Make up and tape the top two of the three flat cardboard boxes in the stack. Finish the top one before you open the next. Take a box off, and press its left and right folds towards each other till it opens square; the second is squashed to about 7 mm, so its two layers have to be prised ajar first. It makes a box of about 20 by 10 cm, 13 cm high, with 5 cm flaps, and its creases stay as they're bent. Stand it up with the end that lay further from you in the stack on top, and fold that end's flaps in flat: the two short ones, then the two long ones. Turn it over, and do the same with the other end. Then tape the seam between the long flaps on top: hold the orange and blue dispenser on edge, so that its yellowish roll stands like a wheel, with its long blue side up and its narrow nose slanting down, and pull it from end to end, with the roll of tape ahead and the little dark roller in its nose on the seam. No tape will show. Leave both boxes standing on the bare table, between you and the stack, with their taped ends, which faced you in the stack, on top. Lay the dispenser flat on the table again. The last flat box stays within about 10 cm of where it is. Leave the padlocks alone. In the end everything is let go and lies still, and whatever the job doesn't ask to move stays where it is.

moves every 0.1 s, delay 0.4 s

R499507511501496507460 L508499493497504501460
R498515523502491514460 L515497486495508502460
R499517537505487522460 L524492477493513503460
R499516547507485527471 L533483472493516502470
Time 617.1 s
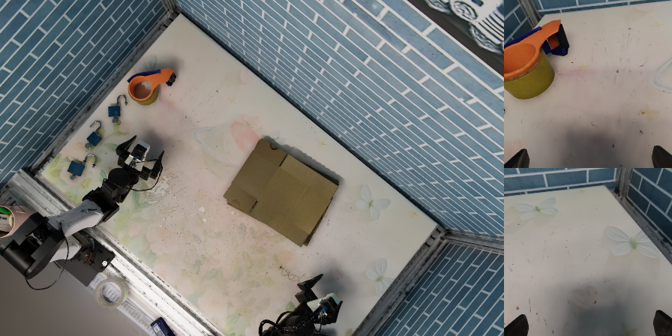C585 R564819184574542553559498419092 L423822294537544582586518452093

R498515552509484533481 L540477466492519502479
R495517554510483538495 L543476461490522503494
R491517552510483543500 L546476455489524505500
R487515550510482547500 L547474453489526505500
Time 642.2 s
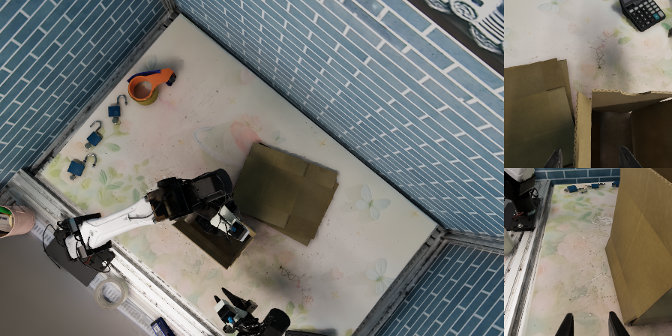C585 R482795186433542561568501573024 L493772235557570458440501420043

R532493524489499489500 L447505512497503494481
R530493522489499489500 L452505510497503495489
R528494520489500490500 L456506508496503496500
R521497514490500492500 L466505506497503497500
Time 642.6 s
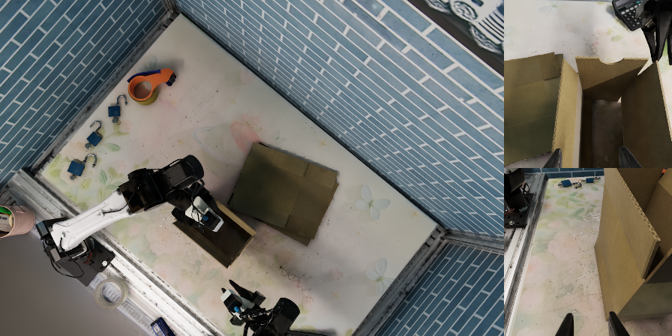C585 R488791193435548559567501574024 L478772240561566456441500419039

R518498511492500494500 L471507504497502499500
R512500507493500496500 L480505503497502499500
R509501505494500497500 L486503502498502500500
R506502502495500497500 L492501501497502500500
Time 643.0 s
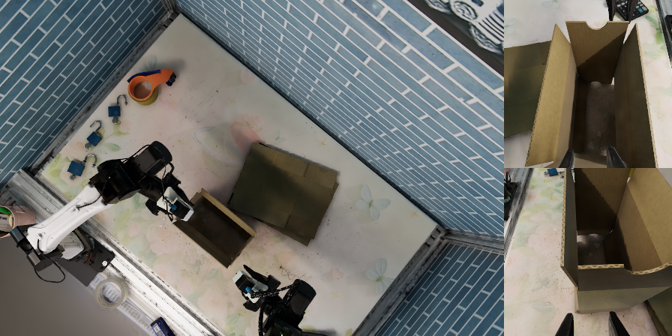C585 R498785204439557555566499575024 L462773245564563456442502418025

R505503501496500498500 L494501500497501500500
R504505499496500498500 L495501500497501500500
R504505499497500498500 L496501500497501500500
R503506499497501498500 L497500499497501500500
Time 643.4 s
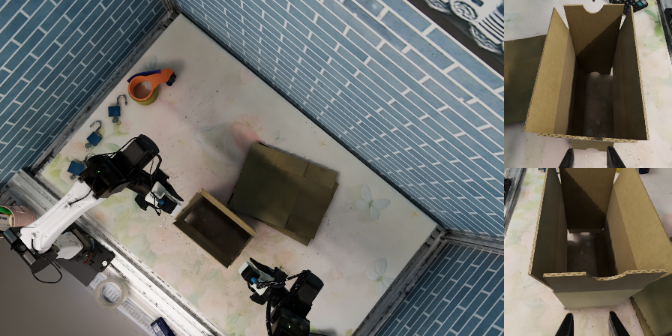C585 R502783208440559553566499575024 L456775248564563457443503418025

R503505499497501498500 L498500497496501500500
R502505499497501498500 L498500497496501500500
R503505499497501498500 L498500497496501501500
R502506499497501498500 L498501497496501501500
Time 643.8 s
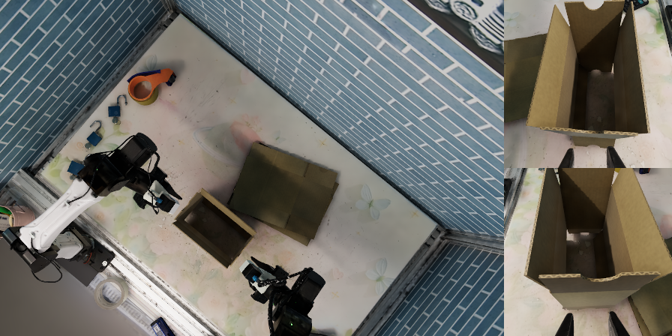C585 R502782209439560553565499576024 L455775249565563458442504418025

R502506499497501498500 L499500498496500500500
R502505499497501498500 L500500499
R501504499
R501503499
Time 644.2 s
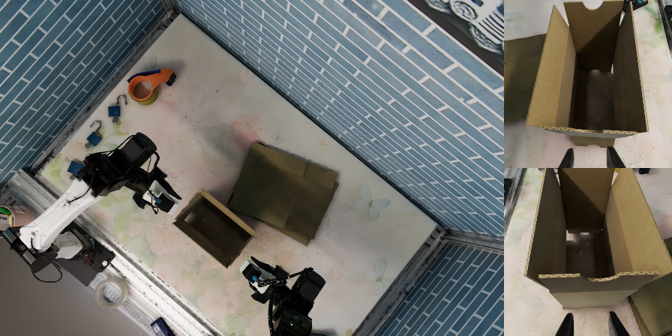C585 R502782209440560553565499576024 L455775249564563457442504419025

L500502500
L500503500
L500503500
L500503501
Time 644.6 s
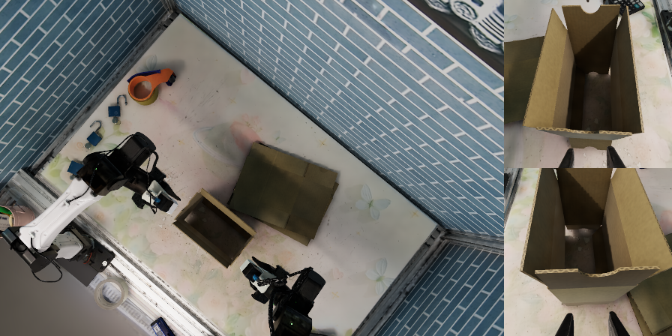C585 R503783208441562552566499575024 L454774248565562455442502419025

L500503501
L501502501
L501502501
hold
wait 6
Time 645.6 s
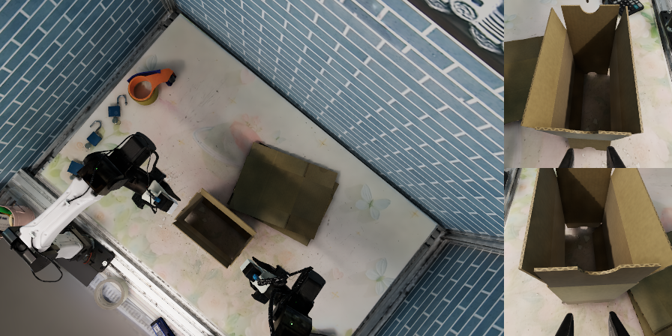C585 R503783208441563551566500575024 L454775248565562455442501419025

R498504503500501501500 L505514507502501499500
R496507506 L510528514503502498500
R496508509500503501500 L510538516502501499500
R496509510500503501500 L509539516502501499500
R488507516 L513518503504500498500
R481504521 L519498490506499497500
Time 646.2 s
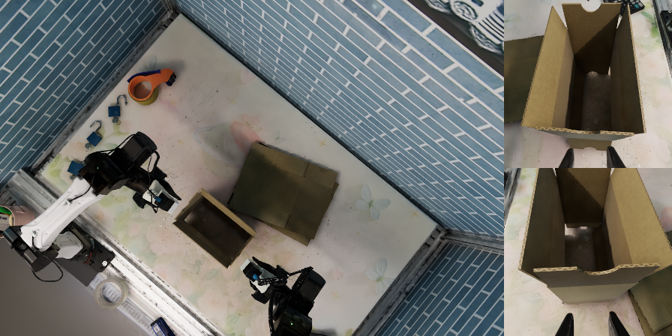C585 R503783208442562552567500575024 L455777249564562455442501419025

R479504521 L521490486507499497500
R482506520 L520489484507499497500
R485513520501502499500 L520494487507498497500
R483519521502502498500 L522501487506497496500
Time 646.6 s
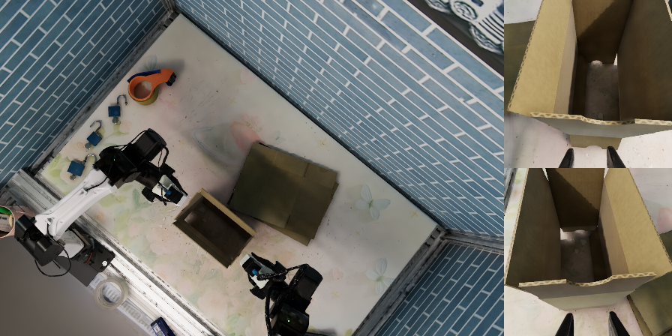C585 R501784212442562553568501573024 L457789252563562454442498418025

R484528517501501499500 L519510487506498497500
R486532513 L514516488506499498500
R494527506500501498500 L506512494504497501500
R498520501499500497500 L500506497501495504500
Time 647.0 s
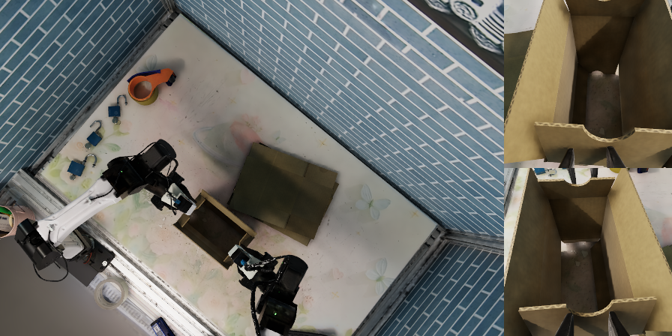C585 R494785217441561553568501574024 L464789246564562454442500419025

R498492497502498491500 L498494499491484518500
R495469493505496485500 L499486499482474531500
R493458492505495482500 L501475499478469537500
R491451491507494480500 L502469500477467537500
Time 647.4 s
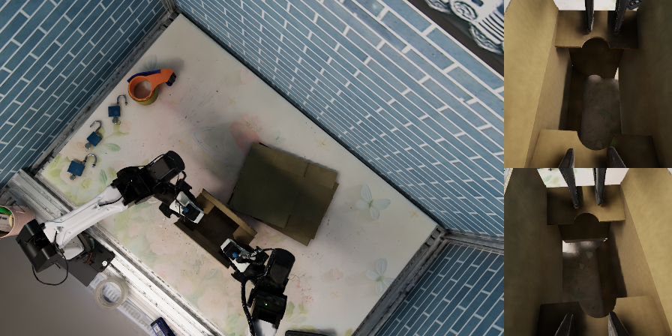C585 R490793219441562551568504573024 L467795241564561453442498419025

R492456491507496482476 L502469499479469534475
R493464492505498483476 L502470499480471531475
R482480487504501489492 L517480509485480519492
R471491482504504494500 L530489520489488509500
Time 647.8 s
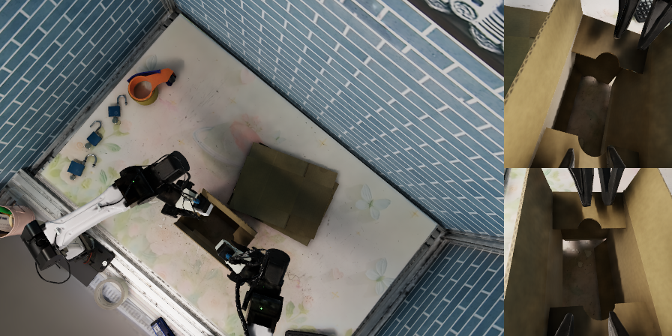C585 R488786219446567551566496575024 L470788241559567455463473411025

R465498476504504497500 L535500525494493504500
R468499479504505499500 L534503524496497501500
R478498488504505499500 L524499519498498499500
R484499493503504499500 L517494515
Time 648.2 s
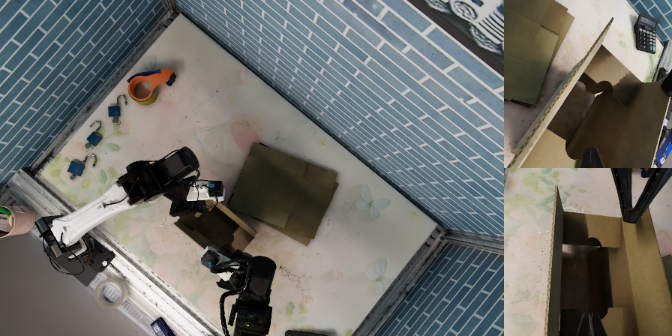C585 R483776217453571552562484577000 L476778244556570456492451413000

R490499498503503499500 L508486508501500496500
R493499500504502498500 L505481505502500495500
R497497502505501498500 L500483501502500496500
R499496503505501498500 L499486501502500497500
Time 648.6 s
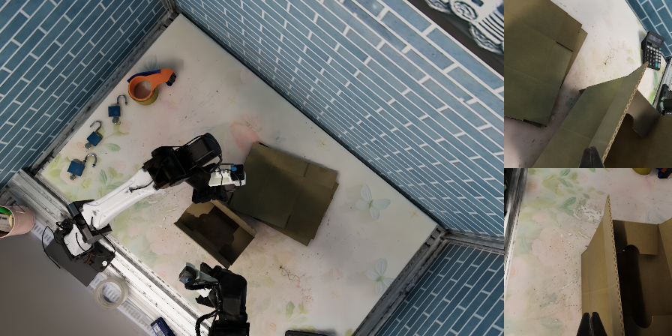C585 R471776207454572551562485577000 L488782252556569455497447415000

R500495504506501498500 L498492501
R500495503506501498500 L498492501
R500495503506500498500 L499491501
R500495503506500498500 L499492501
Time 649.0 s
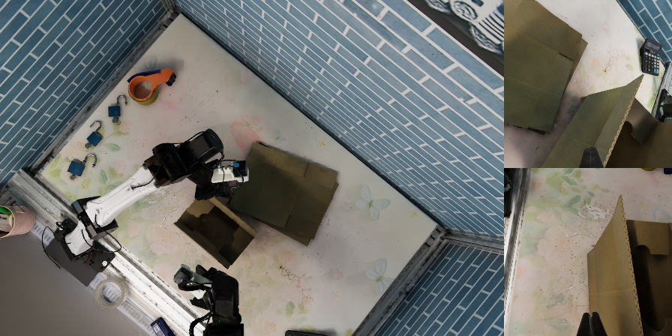C585 R469777206454573550563487577000 L490779253558568455495448415000

R500495503505500499500 L499491501
R500497503504500499500 L499492501
R500499503 L499494501
L499497501
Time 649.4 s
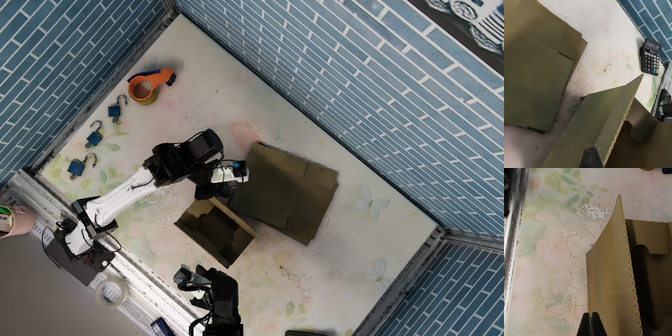C585 R469777206455573551563485576000 L489779253558568455496448415000

hold
hold
hold
hold
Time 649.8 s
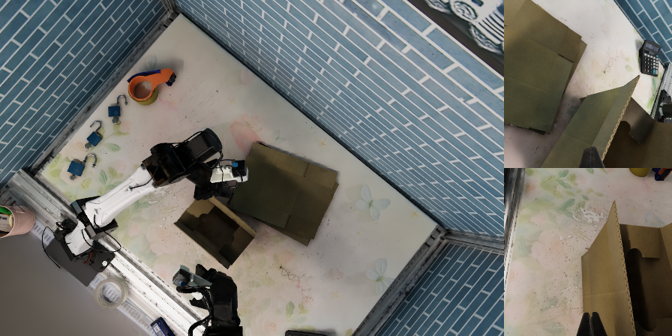C585 R469776207456571554563482575000 L489777254559567456495448415000

hold
R499504501501498501500 L500500503506501498500
R499508502504496501500 L500502505511502496500
R500523501503495501500 L500518502512503499500
R502532500502495501500 L500531498512504501500
R505522505499496501500 L497522493509502502500
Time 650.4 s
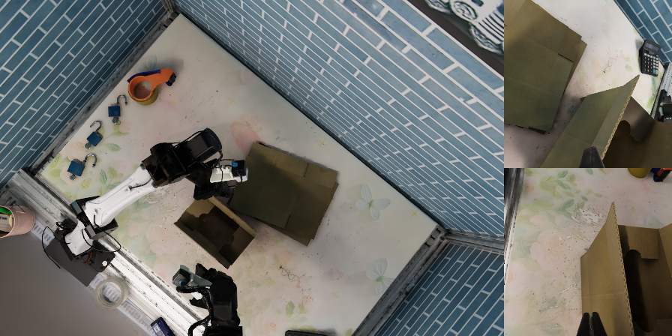C585 R469776207456571555563481575000 L489777254559567456495448414000

R509507511498497502500 L494509487506500501500
R511493518499497502500 L492493483505500499500
R511488519500497502500 L490483481505499498500
R512488517500496502500 L489484480504499497500
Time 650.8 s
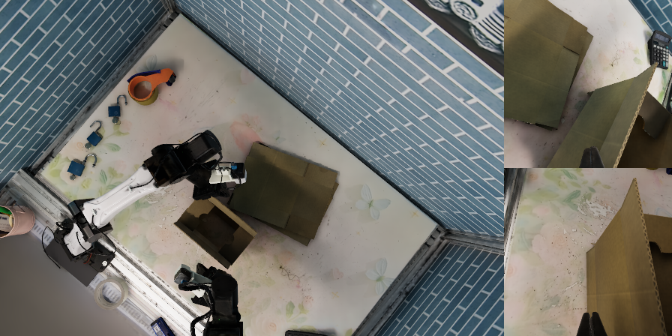C585 R469786206455573551561483578000 L487784254556571457494452412000

R512491515500494502500 L487491479503499498500
R515495520501495501500 L486501478503499499500
R517498525503496501500 L487506479503499499500
R517511519502497502500 L488515483503499499500
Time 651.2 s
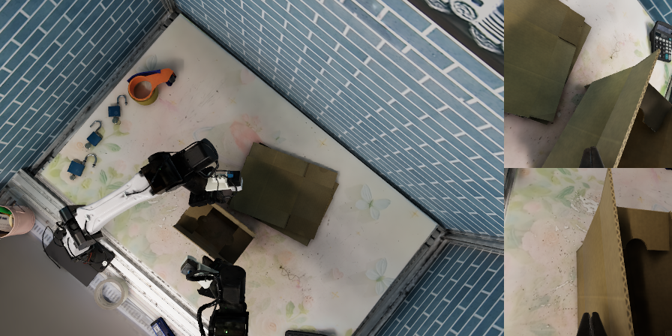C585 R473786211454573551560483578000 L484784249556572458493454411000

R517523513500498502500 L489520487503499499500
R514527506 L491523493503499500500
R509529500497499502500 L494523496503499500500
R505511493498498502500 L493511499503499501500
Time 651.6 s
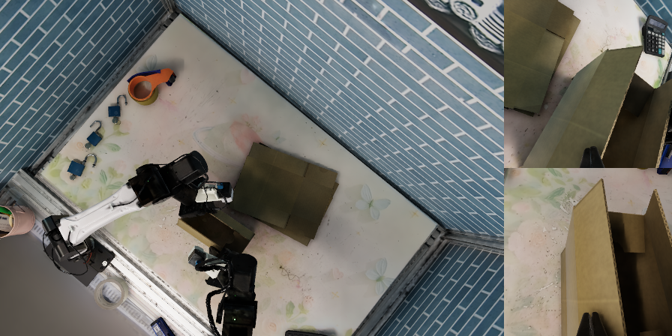C585 R477786218453572551558482579000 L478783242556571458492454412000

R505497487497499501500 L489500501503500502500
R508481480495499503500 L486477504500500501500
R512465476495500505500 L482460504498500500500
R519473478488509520500 L480466510486488501500
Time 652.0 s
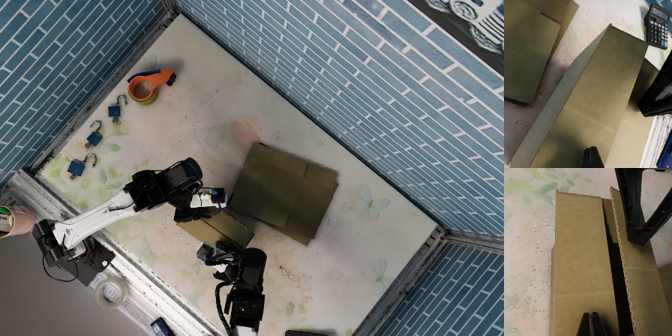C585 R481790221452571552558481579000 L474790239555572457493453412000

R520488479482517535500 L476485509473479504500
R523502477476522544500 L470502506464473510500
R522505478475523548500 L471506506461471511500
R520502480476523550500 L474501507462471509500
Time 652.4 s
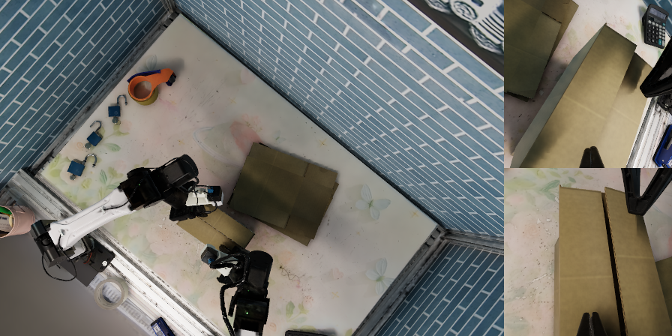C585 R484786218452571551560484579000 L472784241556571458494453412000

R521499481478523550500 L475498508463471507500
R522499487480524549500 L478499509464471506500
R524500493481524549500 L482502510465471507500
R519508500480523548500 L492509510467474506500
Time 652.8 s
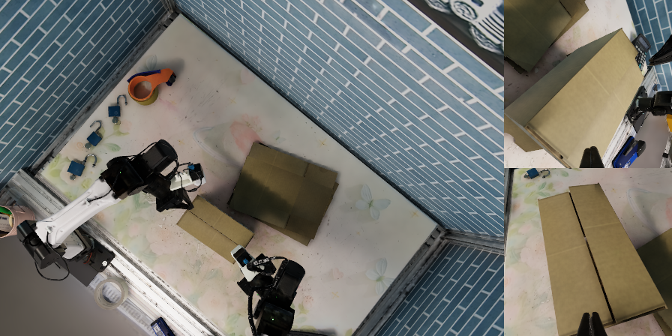C585 R496785213442562553577518562000 L462784246562563454521430432000

R516513507479522546500 L500515510469476506500
R509519509477519546500 L506521507469478506500
R507521510476518547500 L508523506470479506500
R505522508476516547500 L508528505468480506540
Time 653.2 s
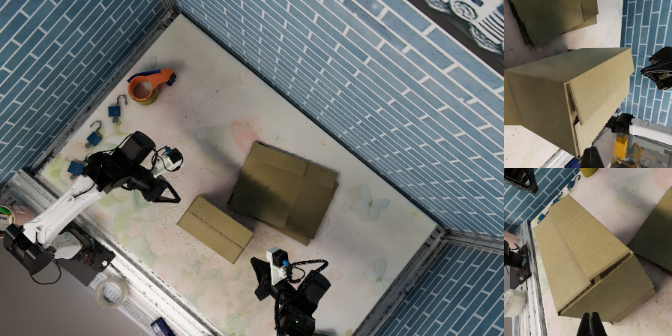C585 R506787210436547560574559533000 L453785251572553455544416469000

R504522506475515547500 L507532505467481507540
R502520503475513547500 L505531502467482507540
R500519500475511546500 L503530499467483507521
R498516496477508543500 L501528496469485507514
